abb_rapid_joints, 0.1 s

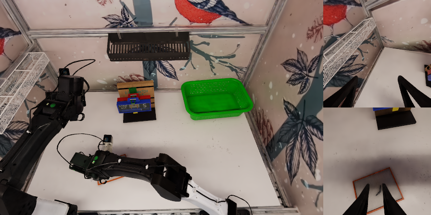R joints 74 140 124 -58 38 73, 245 174 86, 64 3 -77, -5 -100 -8, 24. L joints -14 82 84 -40 -46 -7, 398 330 335, 70 57 -44, 45 -82 -35, 83. Camera -116 -58 876, 63 0 -77, -2 -100 -1
T_ROB_R: MoveAbsJ [74.3,140.1,123.8,-58.3,37.8,73.2], vmax, fine, tool0;
T_ROB_R: g_MoveTo 24.4;
T_ROB_L: MoveAbsJ [-14.4,82.5,83.8,-39.7,-46.3,-7.1], vmax, fine, tool0;
T_ROB_L: g_MoveTo 82.9;

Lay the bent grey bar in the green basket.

T_ROB_R: MoveAbsJ [75.5,142.2,125.3,-62.8,37.1,76.1], vmax, fine, tool0;
T_ROB_R: g_MoveTo 23.2;
T_ROB_L: g_MoveTo 84.4;
